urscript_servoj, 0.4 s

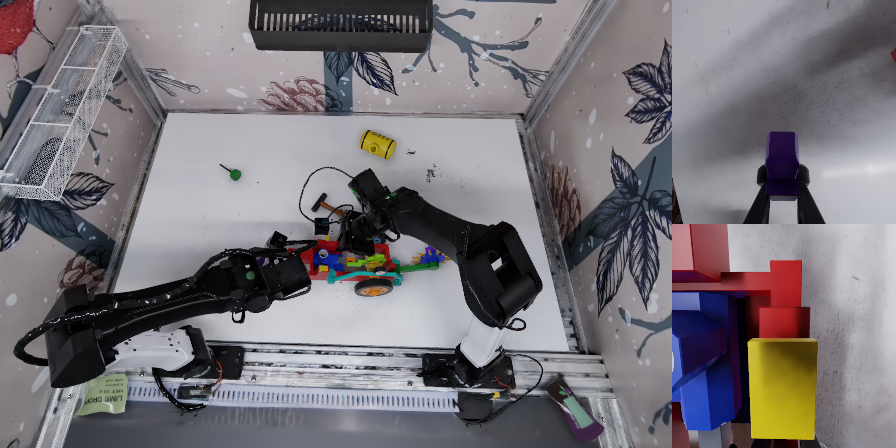R joints 37 104 70 -38 -27 -55, 268 -11 68, -5 54 -84, 100 10 1, 12. L joints -62 73 50 -67 -32 -37, 170 182 109, 48 27 -84, -30 -85 -44, 18. Camera -100 -22 908, 45 3 -89, 4 -100 -1
servoj([0.6409, 1.8219, 1.2228, -0.6690, -0.4688, -0.9621]) # right
rq_move(223) # right
servoj([-1.0745, 1.2712, 0.8680, -1.1750, -0.5595, -0.6508]) # left
rq_move(207) # left

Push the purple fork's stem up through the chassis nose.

rq_move(255) # right
servoj([-1.3543, 1.2518, 0.8620, -1.1646, -0.6097, -1.0824]) # left
rq_move(255) # left
